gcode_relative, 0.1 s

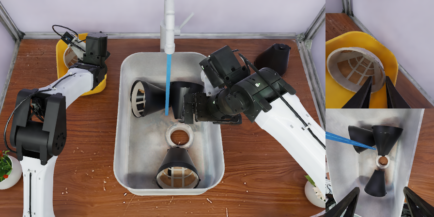R 303 -94 228, 23 27 -94, 9 -96 -25, 93. L 623 259 76, 77 32 -55, 59 -68 43, 30. Camera 5 9 853, 45 -1 -89, 0 -100 1

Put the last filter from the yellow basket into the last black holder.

T1 G91 G1 X14.3 Y-20.8 Z-3.9 A0.7 B-3.4 C-1.8 S93.4
T2 G91 G1 X0.0 Y0.0 Z0.0 A0.0 B0.0 C0.0 S26.4
